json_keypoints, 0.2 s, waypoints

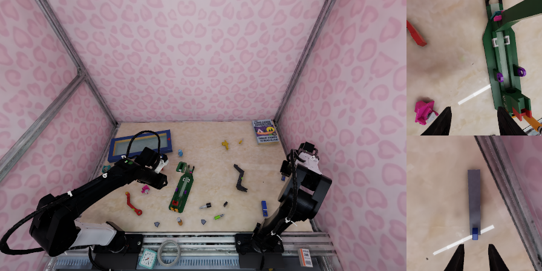R 300 -506 60, 20 -10 -97, -46 -89 -1, 29. L 244 140 110, 20 -26 -94, -45 -88 15, 55. Camera -114 -80 884, 64 1 -77, 0 -100 -2
{"right": {"points": [275.9, -494.1, 176.5, 311.4, -484.0, 59.8, 289.1, -527.3, 59.4]}, "left": {"points": [220.4, 171.4, 223.4, 227.3, 107.0, 115.6, 261.5, 173.1, 104.6]}}

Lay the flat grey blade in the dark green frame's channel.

{"right": {"points": [272.3, -494.1, 174.9, 302.1, -481.6, 56.8, 280.1, -525.0, 56.7]}, "left": {"points": [220.4, 171.2, 223.7, 227.3, 106.8, 115.8, 261.4, 173.2, 104.8]}}
